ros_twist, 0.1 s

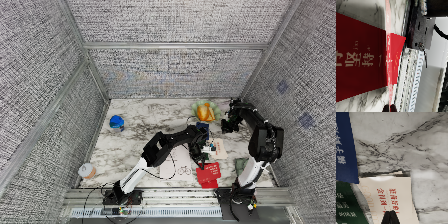R 352 -306 95, 1 19 -98, -20 -96 -19, 0. L 138 -135 65, -69 -36 -63, -62 -17 77, 1. Camera -128 68 889, 64 -1 -77, -1 -100 0

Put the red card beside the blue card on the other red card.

right_twist: {linear: {x: 0.000, y: 0.000, z: 0.000}, angular: {x: 0.00, y: 0.00, z: 0.00}}
right_gripper: {position: 0.000}
left_twist: {linear: {x: 0.000, y: 0.002, z: -0.017}, angular: {x: 0.02, y: -0.03, z: 0.00}}
left_gripper: {position: 0.000}
